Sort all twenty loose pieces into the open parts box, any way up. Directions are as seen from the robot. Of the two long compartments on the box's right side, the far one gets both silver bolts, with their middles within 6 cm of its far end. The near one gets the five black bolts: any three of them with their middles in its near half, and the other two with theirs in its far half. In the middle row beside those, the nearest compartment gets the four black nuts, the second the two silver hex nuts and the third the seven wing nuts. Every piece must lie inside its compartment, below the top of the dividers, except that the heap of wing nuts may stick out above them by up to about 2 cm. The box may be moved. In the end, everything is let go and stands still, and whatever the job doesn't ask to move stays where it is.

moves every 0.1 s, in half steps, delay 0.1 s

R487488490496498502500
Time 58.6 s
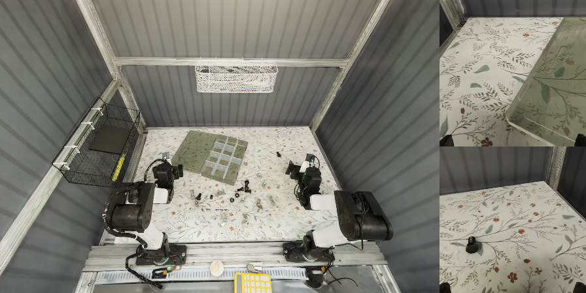C550 R607690378522527594597501477094 L436699383480541589598509517095

R474478481490496502500
R454454464484494502500
R435440452477492503500
R424438438466492504500
R422448425453494502500
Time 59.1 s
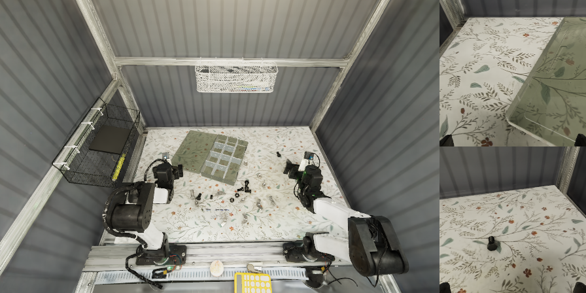C550 R598679374515529595599503483094 L436699383480541589598509517095

R423466413443494501500
R427478405441496498500
R433480400439496497500
R437474398443496496500
R441462399446496496500
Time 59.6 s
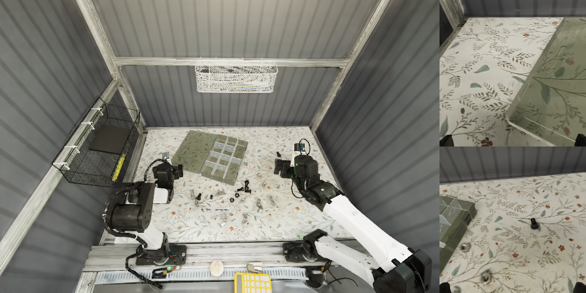C550 R576662362500549587600505497094 L436699383480541589598509517095

R443458401449496495500
R443456404452496495500
R446454404455496495500
R447450405457494495500
R447448408459494494500
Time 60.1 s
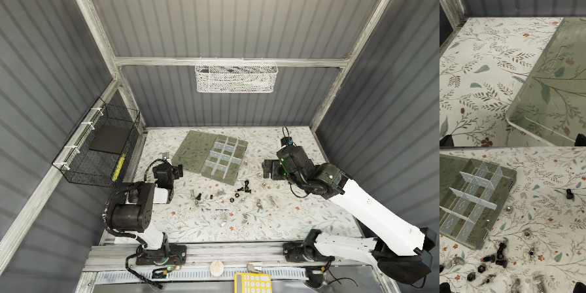C550 R555646346486569571599511509094 L436699383480541589598509517095

R454452415463494495500
R460460420466492495500
R489488442473498491500
R509504462481500491500
R522518477487504488500
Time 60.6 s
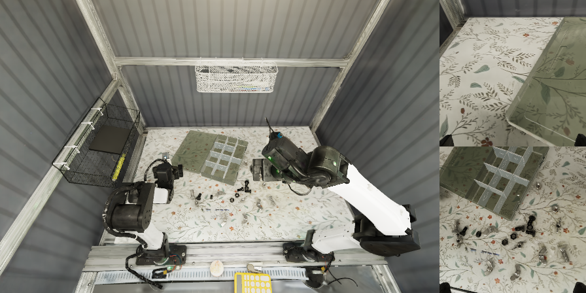C550 R542634334478578558598516514094 L436699383480541589598509517095

R518514484493502490500
R513510490496500493500
R508506491496500493500
R508506491497500494500
R510506493497500494500
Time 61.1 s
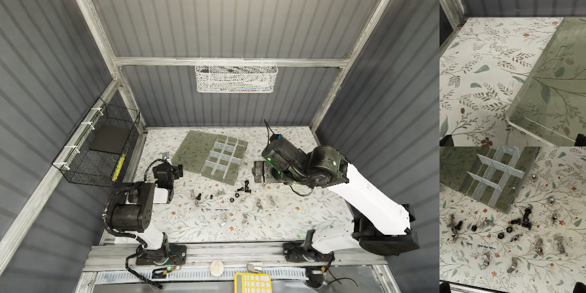C550 R544635333481581556598515513094 L436699383480541589598509517095

R507504493497500494500
R507504493497500494500
R508504494497500494500
R508504494
R508504494
R507504496
R507504496
R508504494
R508504494
R508504494
R508504494
R508504494
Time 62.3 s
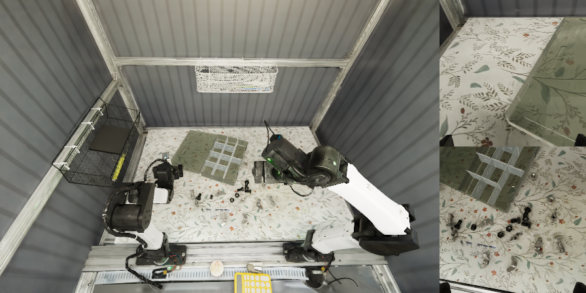C550 R544636332481581555598514513094 L436699383480541589598509517095

R507502496
R503500497
hold
hold
hold
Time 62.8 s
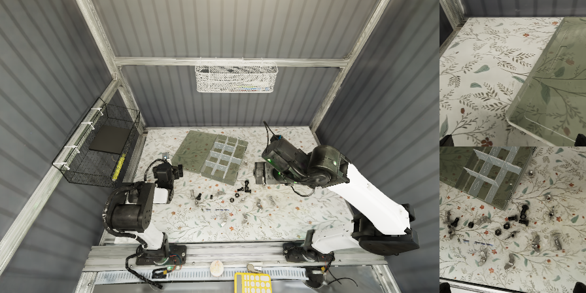C550 R545636331482582554598513512094 L436699383480541589598509517095

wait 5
R511484505510500507500
R520468508519498515500
R519492526506498508500
R514522544492498500500
R498546551481496493500
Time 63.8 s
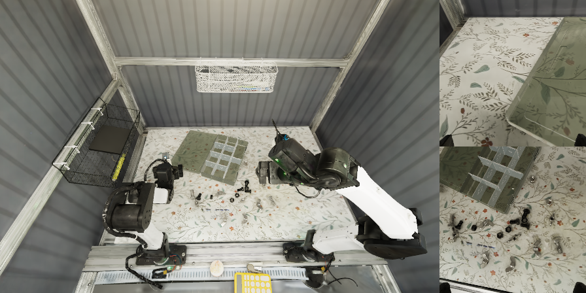C550 R547634333480580557598516512094 L436699383480541589598509517095

R488566550473492491491
R493570548472490492491
R504572551472490492495
R499552535479490496500
R498556534482490499491
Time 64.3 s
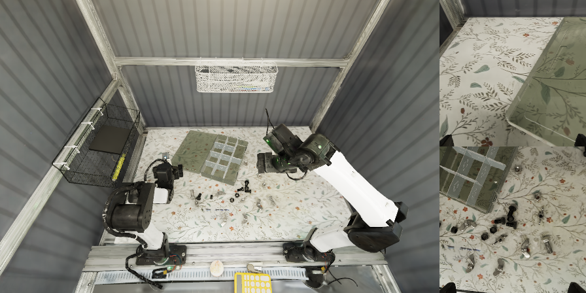C550 R550645344489589544599509507086 L436699383480541589598509517095

R501560537483490500491
R507572548480492500495
R502558541484494502500
R499560541484492502490
R501564540486492503490
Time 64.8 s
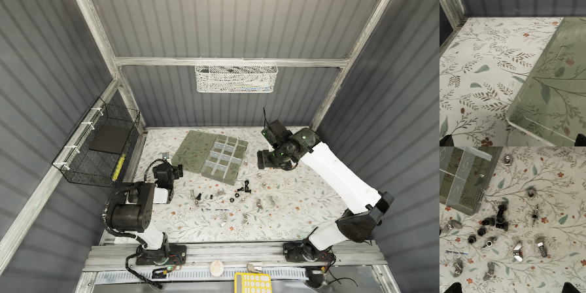C550 R553656352491594534600507507075 L436699383480541589598509517095

R505574547483494500495
R505564538486496500500
R502564538484494502493
R506566537484494502493
R512578545482496502500
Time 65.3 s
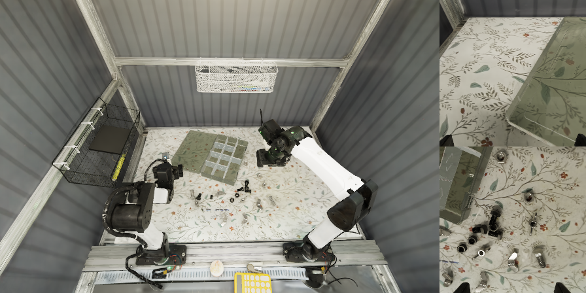C550 R554667360493596526600505507063 L436699383480541589598509517095

R509566531484498502500
R505566532484496502500
R505564538486496503500
R507572548484496502500
R511580549484500502500
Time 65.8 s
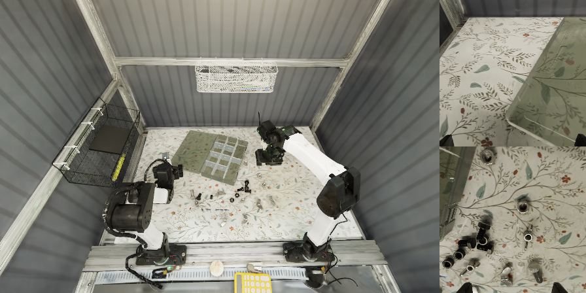C550 R556680368496599516600503505061 L436699383480541589598509517095

R509578542484498502500
R508572535486498503500
R506556528487498505500
R503550514490500504500
R503544503492500503500
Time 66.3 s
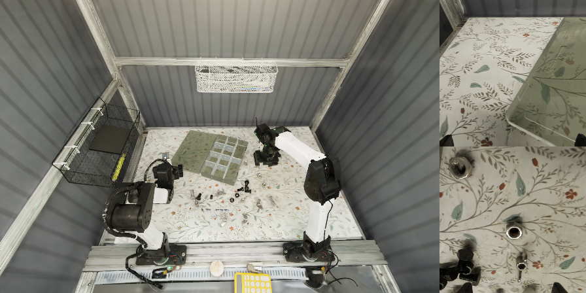C550 R559695375499600507600501504061 L436699383480541589598509517095

R501542496492500500500
R503546489489500500500
R505548486487500499500
R508544483487500499500
R508538486490502499500
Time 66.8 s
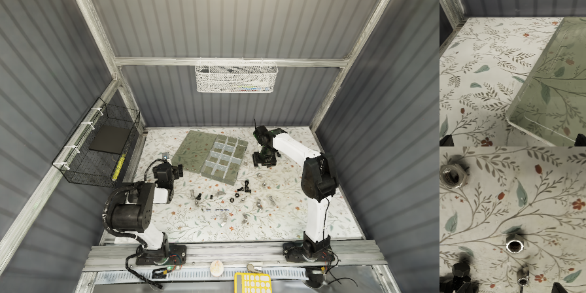C550 R558700377500600506600500504061 L436699383480541589598509517095

R508536486490502499500
R508536486489502497500
R510538484489502497500
R510532484489502497500
R510524484491502497500
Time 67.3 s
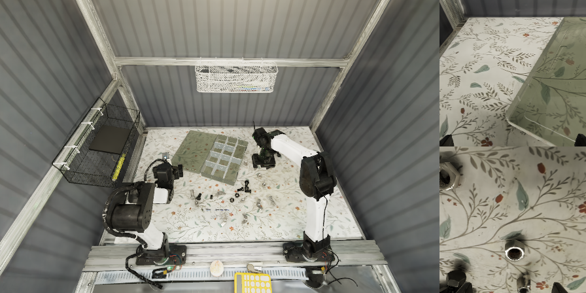C550 R558704377500600504600500504061 L436699383480541589598509517095

R510518484493502499500
R510518484493502499500
R510518484492500500500
R510514484492500500500
R510514484493500499500
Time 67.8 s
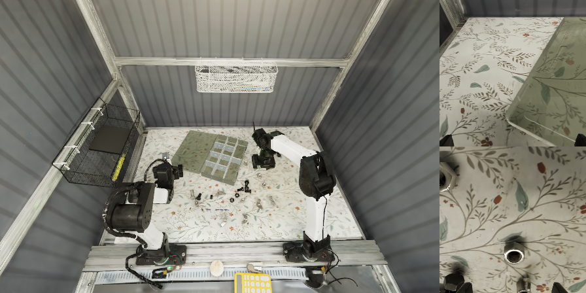C550 R558705377501600504600499503061 L436699383480541589598509517095

R510514484492502500500
R510514484492502500500
R510514484492500500500
R510514484492500500500
R510514484492500500500
R510514484492502500500
R510514484492502500500
R507512484493500499500
R505512486493500499500
R505512486493500499500
R508512486493500499500
R508510486493502499500
R508512486493502499500
R508512486493502499500
R507512487493500499500
R507510487493500499500
R507510487493500499500
R507510487493500499500
R505526486493508499500
R503540486493514499500
R503552486494514500500
R500550492496512502500
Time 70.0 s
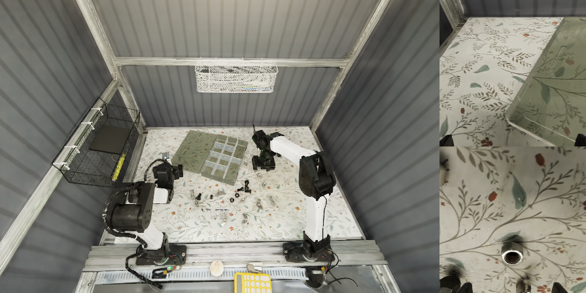C550 R559708375502600502600498500061 L436699383480541589598509517095

R498542496499510501500
R494532500500508503500
R496528499
R497526497
R498528496
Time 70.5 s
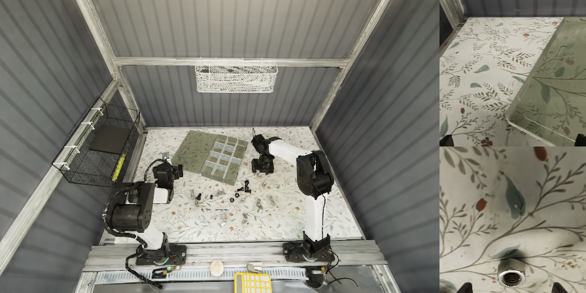C550 R559714375502600502600498496061 L436699383480541589598509517095

R497528494
R498526493
R498520493
R498514493
R498510493
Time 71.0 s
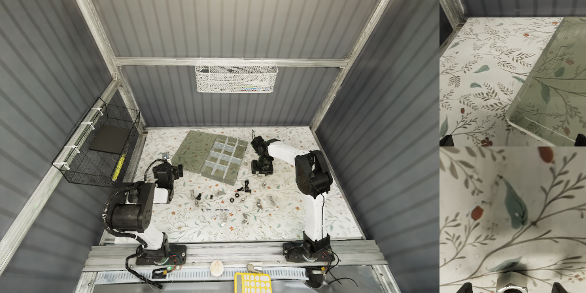C550 R559717375501600502600499495061 L436699383480541589598509517095

R500510492
R500510492
R500508492
R497506494
R497504494
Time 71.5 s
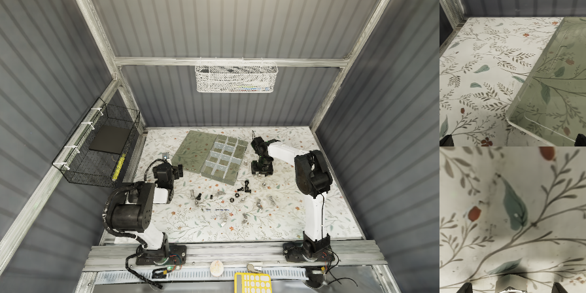C550 R559718375502600502600498495061 L436699383480541589598509517095

R498504496
R498504496
R497504494
R498504496
R498504496
R497502497
R497502497
R498502496
R497502497
R497502497
R497502497
R497502497
R497502497
R497502497
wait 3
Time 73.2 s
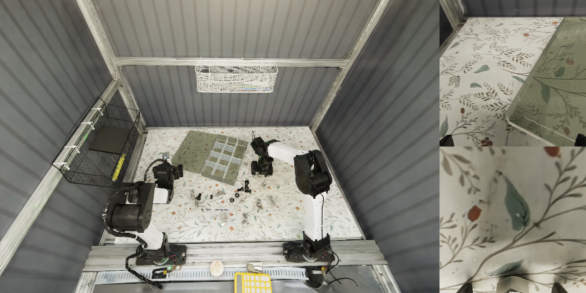C550 R559718375501600501600499495061 L436699383480541589598509517095

hold
R501498499499500499460
R501498499499500499460
R501498499499500499476
R501498499500500500495
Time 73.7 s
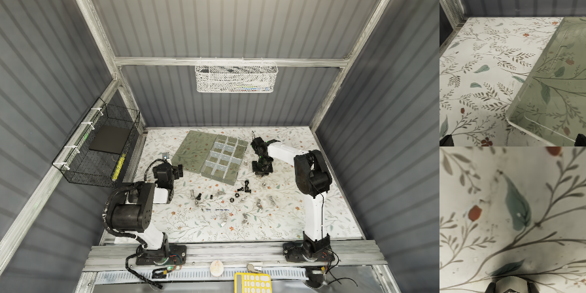C550 R559718375501600501600499495024 L436699383480541589598509517095

R501498499500500500495
R501498499500498500495
R493458499503488503476
R486418500506478508490
R473396505512462511490
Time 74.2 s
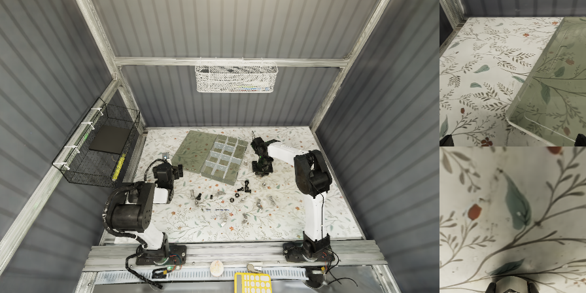C550 R559718374501600499600499496023 L436699383480541589598509517095

R462380514517452514490
R445392520519444512490
R434412520516440510490
R427428521516440507490
R425440520514442505490
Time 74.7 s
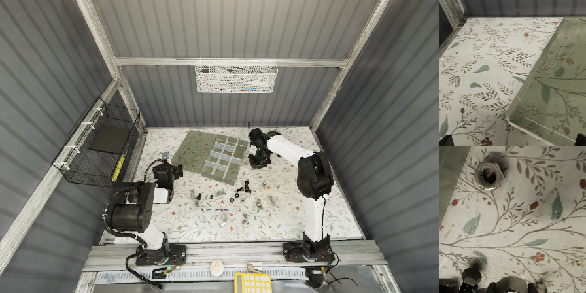C550 R550702378494600507597504523023 L436699383480541589598509517095

R447464512509456503490
R449472518510456498490
R445468525515454495490
R427462536520448497490
R419460536523446500490
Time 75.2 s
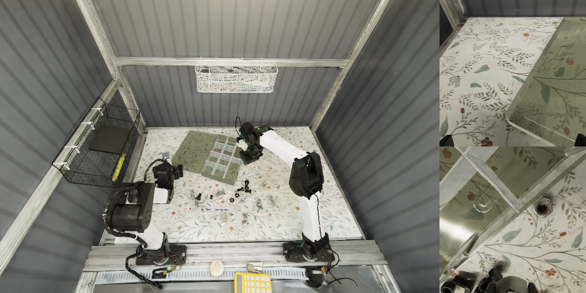C550 R538696383490599511587503549023 L436699383480541589598509517095

R444470524518458498490
R448476522517460497490
R443476528518458495490
R450476529518464498490
R443478531523464500490
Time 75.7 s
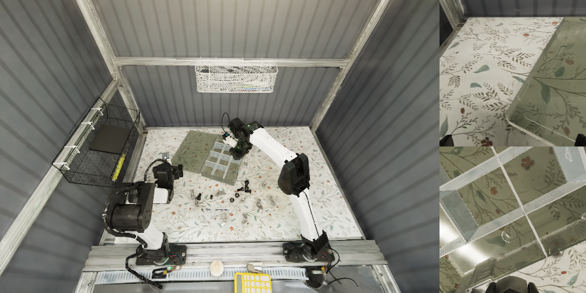C550 R524692389485597518571498570023 L436699383480541589598509517095

R441478532527464501490
R448474537527470504490
R453486529526468502490
R457496525525466499490
R455488532531458499490
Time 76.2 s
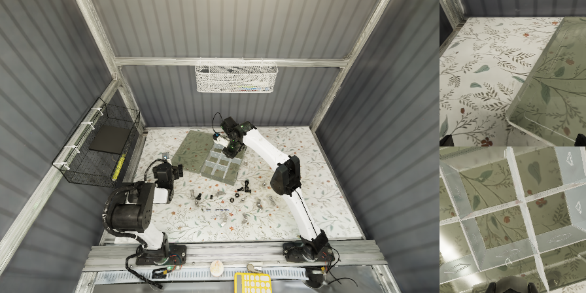C550 R515692392481595523556491582023 L436699383480541589598509517095

R453482535534452499490
R465496528525464497490
R476506522517478497490
R485512519511488500490
R488510516508494500490
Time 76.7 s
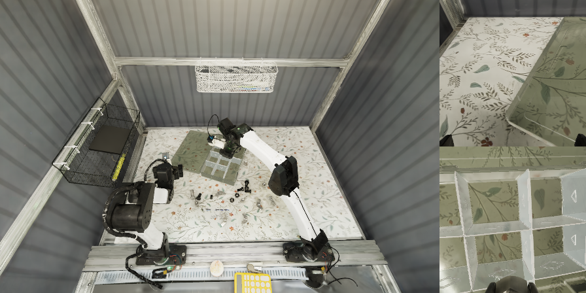C550 R510693394478594528539483590023 L436699383480541589598509517095

R490506513508496500490
R490506513507498501490
R492510511507498501490
R490512510
R490508510507500501490
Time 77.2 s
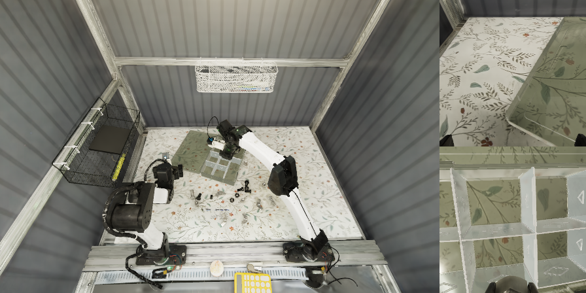C550 R510697394479594526538483591023 L436699383480541589598509517095

R489494514509498503490
R488484516510498504490
R488484516510498504490
R488484516510498504490
R488484516510498504490
R488484516510498504490
R488482516510498504490
R488482516510498504490
R489484514510498504490
R490484513509500503490
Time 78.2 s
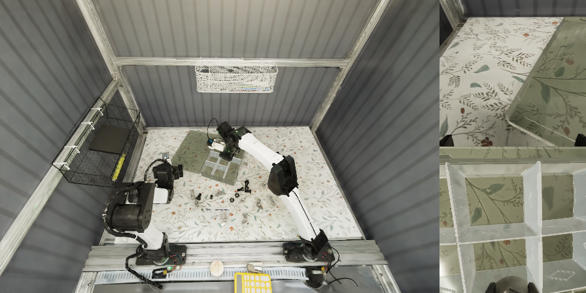C550 R510699394479594526538483591023 L436699383480541589598509517095

R490486510509498503490
R490486510507498501490
R492486509507498501490
R492486509507498501490
R494488506506498503490
R494488506506498503490
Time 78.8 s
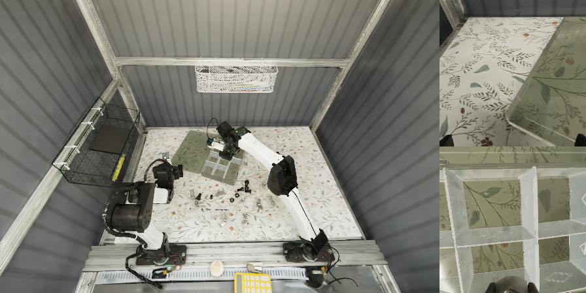C550 R509698395479594527538482591023 L436699383480541589598509517095

R494488506
R494488506
R494488506
R494488506
R494488506
R494488506
R494488506
R494488506
R496490504
R497490503
R497490500
R497486500
R497486500
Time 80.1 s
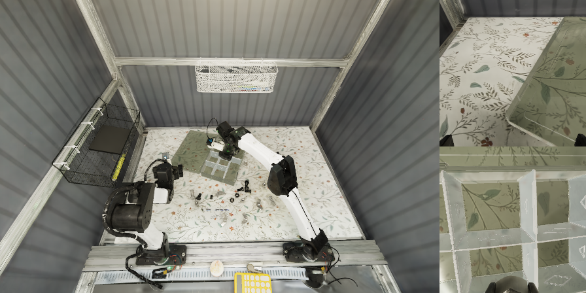C550 R509699395478593528538482591023 L436699383480541589598509517095

R500500497498500496490
R503514494493500493490
R501532496493500493490
R503548497493500493490
R503556494493500493490
R501544499496500496490
R500540500
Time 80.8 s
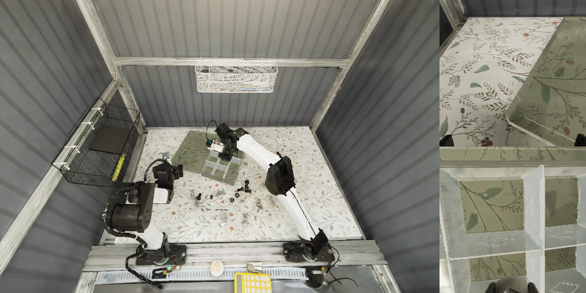C550 R509703395480595525537483591023 L436699383480541589598509517095

R499534501
R500530500
R497522503
R497520503501500499490
R497516503
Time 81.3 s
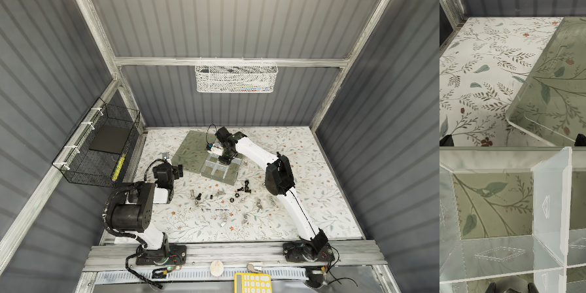C550 R509709395481595524537484592023 L436699383480541589598509517095

R499516501
R501518499
R501514499
R500506500
hold
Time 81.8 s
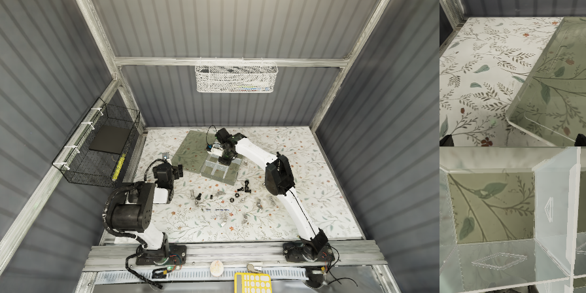C550 R509711395481595525537484591023 L436699383480541589598509517095

R500504500
R500504500
R500504500
R500504500
R499504499
R499504499
R500504500
R500504500
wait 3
R500504500
hold
hold
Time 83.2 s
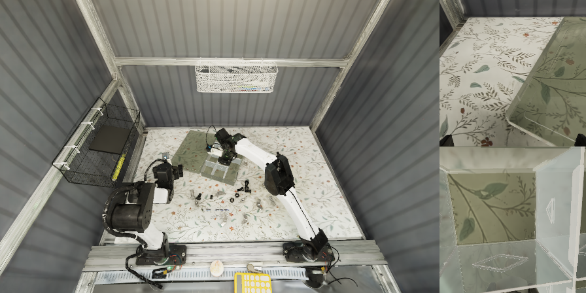C550 R509712395482595525537483591023 L436699383481541589598509517095

hold
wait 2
R501498501500500500514
R501498501500500500508
R500498500499500501507
hold
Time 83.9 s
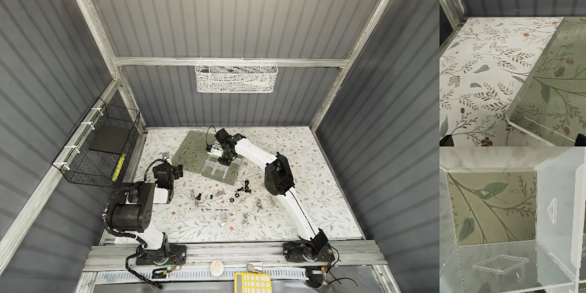C550 R509712395482595525537483591032 L436699383481541589598509517095

hold
hold
hold
R506448497500506503500
R510400493500512503500
R532386481500524506500
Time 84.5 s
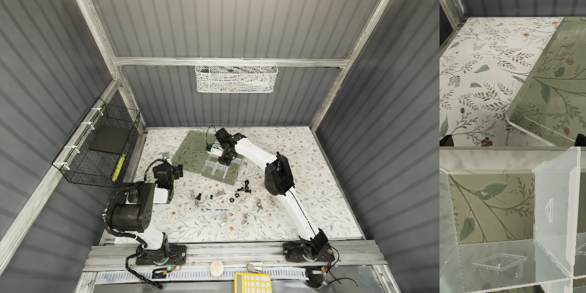C550 R509709395481595525537483591031 L436699383481541589598509517095

R553392468496534507500
R577428443492536503507
R579430440496534504507
R577430443502532507500
R553436471506526508500
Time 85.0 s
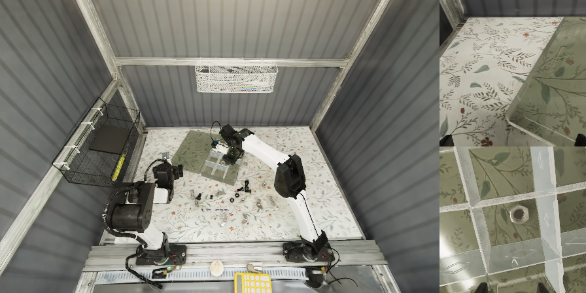C550 R517697385484596522550488586038 L436699383481541589598509517095

R550446473507526510506
R557462466507528510506
R574474446503530506500
R557466463506524508500
R553462471510524510505
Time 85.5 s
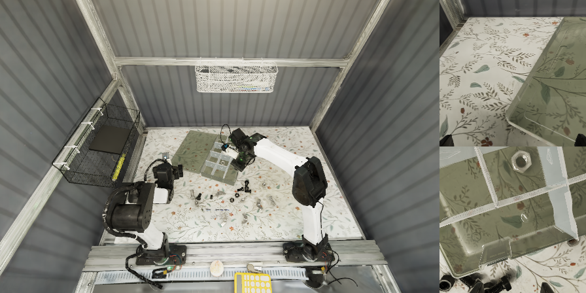C550 R528694375486597522561491579043 L436699383481541589598509517095

R557470466509526508505
R571482449504528507500
R557480463504524507500
R556482465507524507505
R559488462507526507505
